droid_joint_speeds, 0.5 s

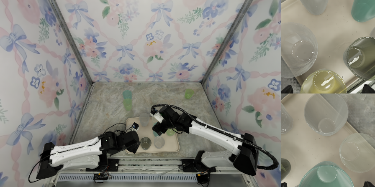R joints 51 75 58 -41 1 0, 213 -51 149, 34 40 -85, 76 -65 0, 90. L joints -71 53 42 -51 -19 -34, 119 112 127, 43 -32 -84, -55 -84 3, 85. Camera -123 58 873, 64 1 -77, 1 -100 0

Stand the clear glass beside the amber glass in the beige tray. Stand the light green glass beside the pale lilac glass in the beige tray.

[-0.26, 0.31, 0.30, -0.02, -0.07, -0.09, 0.02, 0.68, 0.22, 0.31, -0.03, 0.28, 0.52, 0.06]
